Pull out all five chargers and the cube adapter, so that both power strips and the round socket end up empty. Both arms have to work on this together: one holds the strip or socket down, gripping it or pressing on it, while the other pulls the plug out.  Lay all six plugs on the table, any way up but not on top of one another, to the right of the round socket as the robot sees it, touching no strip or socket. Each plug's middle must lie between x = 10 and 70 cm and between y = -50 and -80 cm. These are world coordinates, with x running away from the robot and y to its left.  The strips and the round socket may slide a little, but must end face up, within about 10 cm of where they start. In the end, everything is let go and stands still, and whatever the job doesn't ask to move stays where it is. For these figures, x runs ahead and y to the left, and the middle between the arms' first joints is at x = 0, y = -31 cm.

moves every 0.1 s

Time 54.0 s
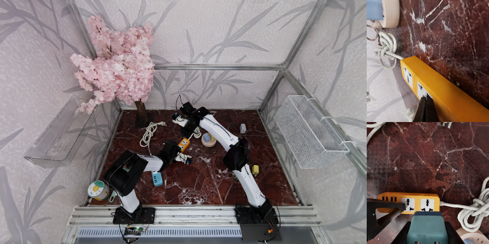C550 R500691388469593521555499584040 L494714374539562568470579446000

R500498501 L461581439465500522500
L461581438465500522500
L461581438465500522500
L461582438465500522500
R502487509505503503490 L467571449470500519500
R504474518510506506490 L474560460475500516500
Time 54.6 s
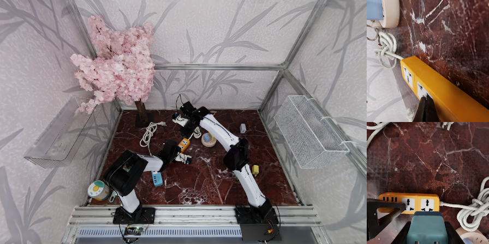C550 R500690388468592522555499583040 L494714374539562568470579446000

R517463525515509508490 L480544473482499512500
R529459530517512509490 L486528486488498508500
R546467533518516508490 L492514495492495506500
R553474536519518508490 L498499503496493504500
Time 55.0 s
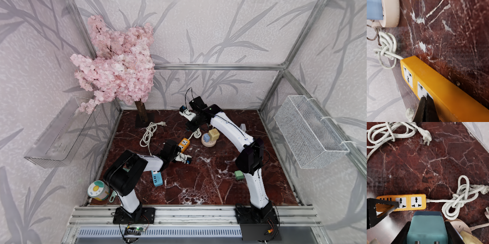C550 R508678391463586535562495578040 L494714374539562568470578446000

R562486534519520507490 L519487508499493503500
R566490534520521508490 L539474513503495501500
R573494535521522508490 L564466519506498499500
R578493536522523509490 L574466522507498497500
